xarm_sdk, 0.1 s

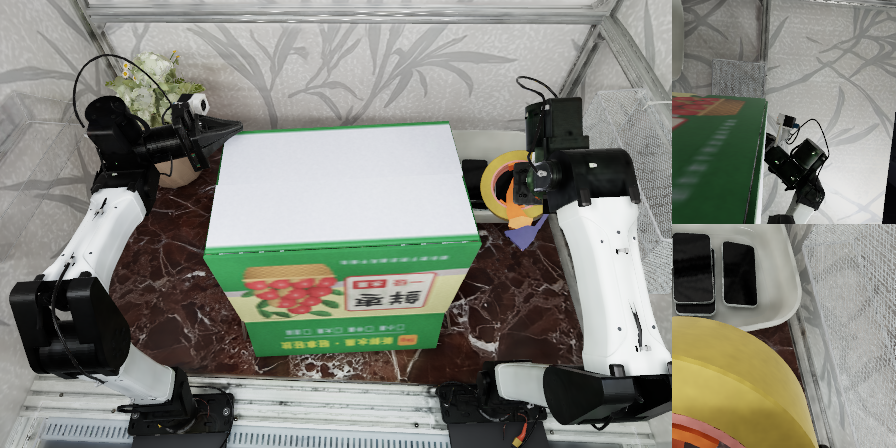R 282 -377 338, 52 -45 -72, -29 -89 34, 23. L 389 153 398, 26 -97 3, 8 5 100, 0. Camera -143 -19 878, 56 1 -83, -3 -100 -3
right.set_servo_cartesian([282.2, -377.3, 338.1, 154.6, -36.7, -2.4])
right.set_gripper_position(213)
left.set_servo_cartesian([388.8, 153.0, 398.4, 88.3, 5.1, 14.8])
left.set_gripper_position(0)

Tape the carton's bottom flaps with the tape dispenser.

right.set_servo_cartesian([277.6, -380.2, 270.3, 162.6, -26.1, -8.7])
right.set_gripper_position(70)
left.set_servo_cartesian([382.8, 155.7, 384.5, 89.4, 5.2, 10.9])
